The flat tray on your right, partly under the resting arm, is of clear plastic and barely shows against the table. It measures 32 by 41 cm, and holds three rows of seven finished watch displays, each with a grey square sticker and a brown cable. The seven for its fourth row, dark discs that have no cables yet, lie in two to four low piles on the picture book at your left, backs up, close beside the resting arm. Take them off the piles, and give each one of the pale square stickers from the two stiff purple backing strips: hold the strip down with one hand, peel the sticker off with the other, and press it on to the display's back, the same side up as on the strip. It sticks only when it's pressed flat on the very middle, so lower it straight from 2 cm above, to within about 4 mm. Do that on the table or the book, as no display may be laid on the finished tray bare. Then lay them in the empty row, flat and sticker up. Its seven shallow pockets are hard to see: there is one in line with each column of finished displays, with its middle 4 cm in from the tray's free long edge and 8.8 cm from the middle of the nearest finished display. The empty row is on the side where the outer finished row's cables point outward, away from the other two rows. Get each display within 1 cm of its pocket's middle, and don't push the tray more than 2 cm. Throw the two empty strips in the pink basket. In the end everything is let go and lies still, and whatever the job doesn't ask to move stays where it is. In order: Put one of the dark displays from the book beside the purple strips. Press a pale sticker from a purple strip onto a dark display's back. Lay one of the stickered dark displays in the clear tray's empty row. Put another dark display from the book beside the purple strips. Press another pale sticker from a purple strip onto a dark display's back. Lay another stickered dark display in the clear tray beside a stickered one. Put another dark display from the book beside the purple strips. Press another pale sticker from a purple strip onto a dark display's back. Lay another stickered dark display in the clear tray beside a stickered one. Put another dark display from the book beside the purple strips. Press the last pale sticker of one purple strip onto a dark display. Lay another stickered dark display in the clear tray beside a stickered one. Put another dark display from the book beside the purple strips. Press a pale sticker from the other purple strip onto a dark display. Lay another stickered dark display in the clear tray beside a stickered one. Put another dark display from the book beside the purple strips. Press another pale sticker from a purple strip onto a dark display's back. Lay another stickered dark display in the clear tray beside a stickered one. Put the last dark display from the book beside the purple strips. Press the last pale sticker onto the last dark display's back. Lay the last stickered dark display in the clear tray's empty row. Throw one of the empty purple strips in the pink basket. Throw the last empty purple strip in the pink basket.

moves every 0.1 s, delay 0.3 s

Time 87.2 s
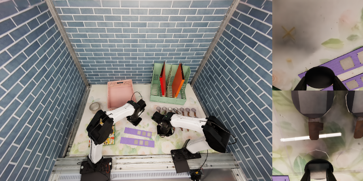C549 R553717326504600499600496498023 L500708347503600503579500439038

R500507501 L513520501496499503500
R501505500 L504525496496499503500
R501504500 L500528495496499503500
R502504499 L500529496496499503500
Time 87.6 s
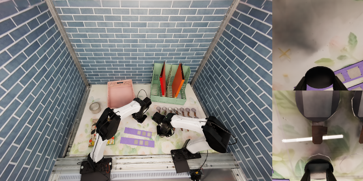C549 R552719327502600501600498498023 L509709353503600503579500439038

R502504499 L500529495496500503500
R502503499 L500528495497500503500
L499525494497500502500
L499525494497500502500
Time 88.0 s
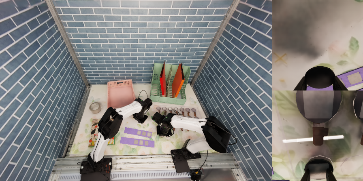C549 R552719327501600501600499498023 L510712353502600502580500440038

L498525493497500502500
L498525493497500502500
L497522493496500503500
L498520493496500503500
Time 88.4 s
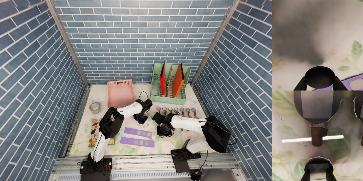C549 R552720327501600501600499499023 L511715353502600502580500439038

L498518494497500503500
L498515494497500502500
L498514494497500502500
L498514494497500502500
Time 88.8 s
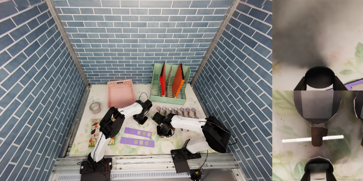C549 R552720327501600501600499499023 L511717353502600502580500439038

L498513494497500502500
L498510494498500502500
L499505496
hold
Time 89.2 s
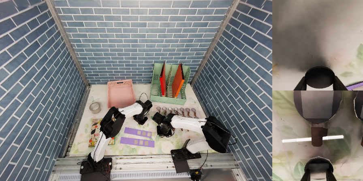C549 R553720327501600501600499499023 L511719353501600501580500439038

hold
hold
hold
R500500500500500499514 L499500501500500500514
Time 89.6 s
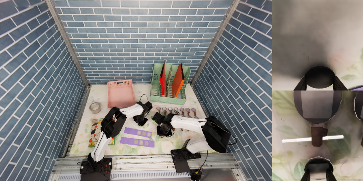C549 R553720327501600501600499499023 L510721352500600500580500439038

R500500500500500499513 L499500501500500500510
R500500500500500499508 L499500501500500500505
L499499501
L499499500
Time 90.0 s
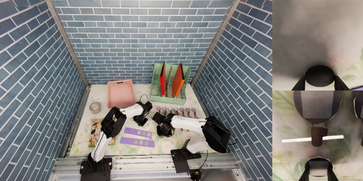C549 R553720327501600501600499499031 L510721352500600500580500439046

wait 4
R498486500 L500493500
R496474499 L500486500
R482473494501501502500 L500482500
R470479487501502502500 L500478499
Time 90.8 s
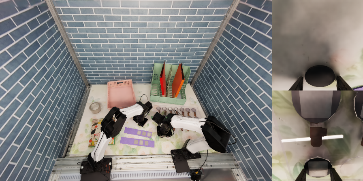C549 R553720326502600500600498499035 L510721352500600500580500439048

R465489481500503502500 L502474500501500498500
R462495480500505501500 L497474491501498494500
R461497481500506501500 L492475482502496491500
R458497482500507502500 L487478472501495488500
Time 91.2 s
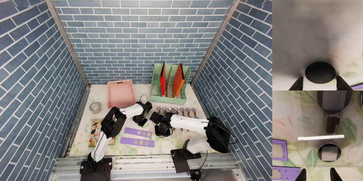C549 R546713324501600501600499500035 L509721350498600498580500439048

R470497490501506503500 L494482482502496490500
R472502491501506503500 L496487482502495488495
R471508490501506503500 L495491479502495487495
R463511487501505504500 L488492469501494486492
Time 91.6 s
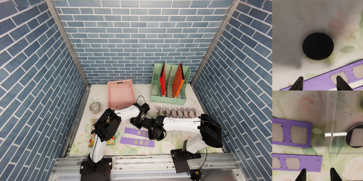C549 R535713318501600501600499499035 L504716342502600496581496441048

R469508492501504504500 L494489480502495487492
R476506497502504505500 L497489483502494486492
R481507499502503505500 L497491481502494485492
R483510498501502504500 L489493472501493485492
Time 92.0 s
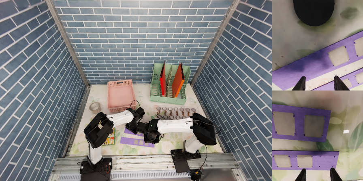C549 R528716313502600500600498495035 L498717332509599494583489445039

R486508498501501503500 L494491480501494487492
R490504500501501503500 L498493486502494487492
R492500500501500503500 L500497489502494487492
R493499500501500503500 L496501485501495489492
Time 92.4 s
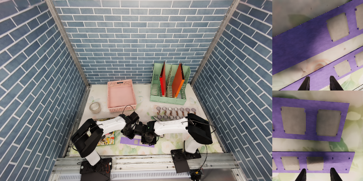C549 R523719312501600501600499492035 L493716322520598494584480449028

R494499500 L498499489501496490492
R494499500 L505501499502497492492
R495499500 L508503505502498493493
R496500500 L508503507502498495495
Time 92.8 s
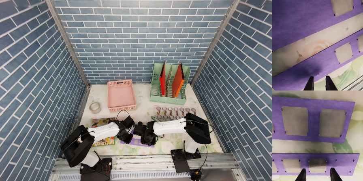C549 R522719312500600501600500492035 L489718315527596494584473453016

R498500500 L506504506502499496495
L505505504501499497495
L504506504501499497500
L504506504501499497500
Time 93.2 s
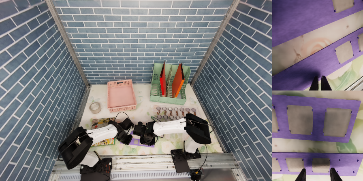C549 R521719312498600502600502492035 L489719315531595495584470454003

L502505503501499497500
L499507502
L498507502
L497506501
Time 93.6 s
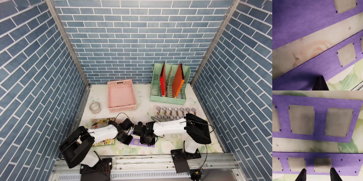C549 R521719312498600502600502492035 L490721315533594495583469454000

L497506501
L497506501
L496506501
L496506501
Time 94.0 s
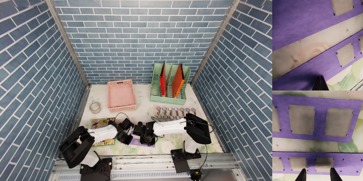C549 R521719312498600502600502492035 L491721315536593495583466455000

L496506501
L496506501
L496506501
L496506501
L496506501
L496506501
L496506501
R503500501 L496506501
R505500501 L496506501
R505500501 L496506501
R504500501 L496506501
R503499501 L496506501
R502498501 L496506501
R502498501 L496506501
R501499501 L496506501
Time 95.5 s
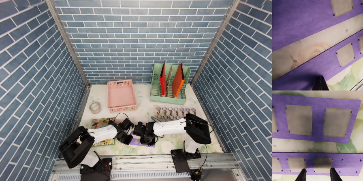C549 R522720312498600502600502492035 L491721315536593495583466455000

L496506501
L496506501
L496506501
L496506501
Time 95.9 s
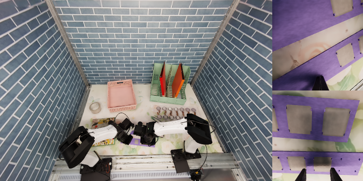C549 R522719312498600502600502492035 L491721315536593495583466455000

L496507501
L496506501
L496506501
R502503500500500499500 L496506501
R503507499499500497500 L496506501
R503508499499500497500 L496506501
R503509499499500496500 L496506501
R504510499499500496500 L496506501
R504510499499500496500 L496506501
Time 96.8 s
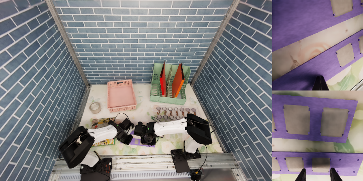C549 R522719312498600502600502492035 L491721315536593495583466455000

R504510499499500496500 L496506501
R504510499499500496500 L496506501
R503509499499500496500 L496506501
R503508500499500497500 L496506501
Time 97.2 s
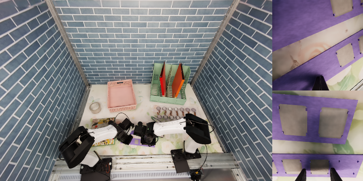C549 R523720312500600501600500493035 L491721315536593495583466455000

R502507500 L496506501
R502506500 L496506501
R502506499499500497495 L496506501
R501505499500500498495 L496507501
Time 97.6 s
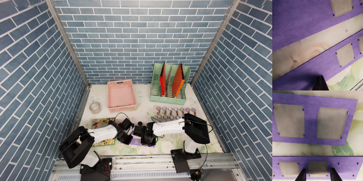C549 R523721312501600501600499493035 L491721315536593495582465455000

R501504499500500498492 L496506501
R502504499500500498492 L496506501
R503504499499500498492 L496506501
R504504498499500497492 L496506501
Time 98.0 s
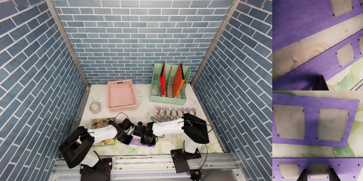C549 R523722312502600501600498493030 L491721315536593495582465455000

R504504498499500497492 L496506501
R504504498499500498492 L496506501
R504504499500500498495 L496506501
R504504498500500498506 L496506501
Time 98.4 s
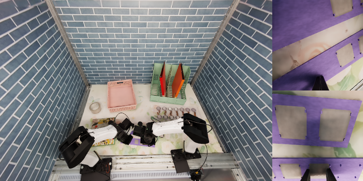C549 R523722312502600501600498493023 L491721315536593495582465455000

R504504498 L496507501
R504504499 L496506501
R504503499500500502500 L496506501
R503503499501500507500 L496506501
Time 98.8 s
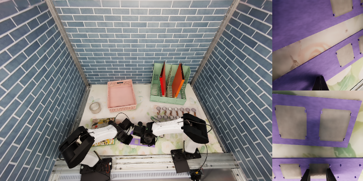C549 R523722312502600501600498493023 L491721315536593495582465455000

R503502498501500511500 L496506501
R503502499501500513500 L496506501
R502500499500500509500 L496506501
R502498499499500505500 L496506501
R502493499499500499500 L496506501
R502487498499500496500 L496506501
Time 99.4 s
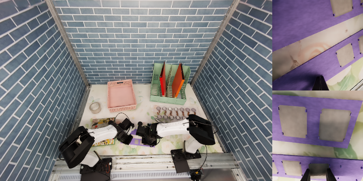C549 R523721312491600503599510493023 L491721315536593495582465455000

R501480499498500491500 L496506501
R499474499498500487500 L495506501
R498478500499500490500 L495507500
R503485498500500493500 L496506500
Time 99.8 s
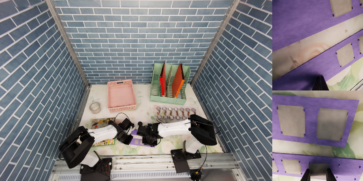C549 R523721312492600502599508492023 L491721315537593495582465455000

R508492496500500496500 L495506500
R505493497 L495506500
R500493498 L495506501
R499493498 L495506501
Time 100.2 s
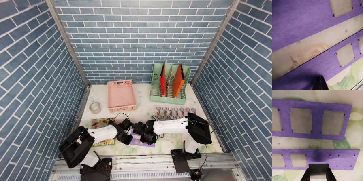C549 R523716313501600501600499492023 L491721315537593495582465455000

R497493498 L495506500
R496493499 L495506500
R495493501 L495506500501500503500
R496494501 L495506500501500503500
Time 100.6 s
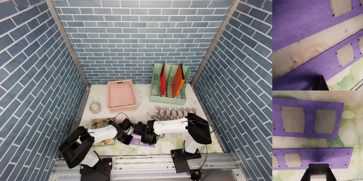C549 R524716312504600500600496493023 L491721315537593495582465455000

R497496501 L495506500501500503500
L495506501501499503500
L495506501501499503500
L495506501501499503500
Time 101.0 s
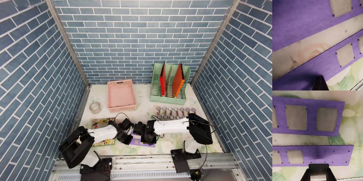C549 R523715312502600501600498492023 L491721315537593495582465455000

L497499501501500503500
L499492502501500503500
L499485502501499503500
L499478503
R496499511 L494469507502501503500
R493498522 L490461511503502503500
